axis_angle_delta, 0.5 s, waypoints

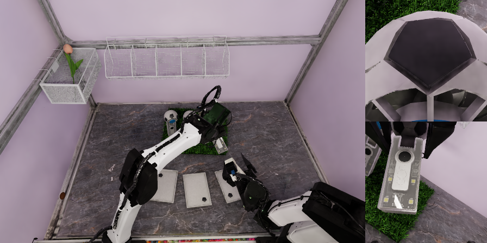R 289 -145 137, 99 15 -5, 16 -84 52, 73. L 406 -74 170, 54 -27 -79, 17 -89 42, 51. Camera -120 67 878, 64 -1 -77, -2 -100 -1

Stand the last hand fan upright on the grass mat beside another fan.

right position: 0.4 -3.1 -0.1; rotation: -0.04 0.04 -1.00 6.4; gripper: 7.4
left position: 5.4 0.3 0.1; rotation: 0.49 -0.85 0.17 26.5; gripper: 0.9
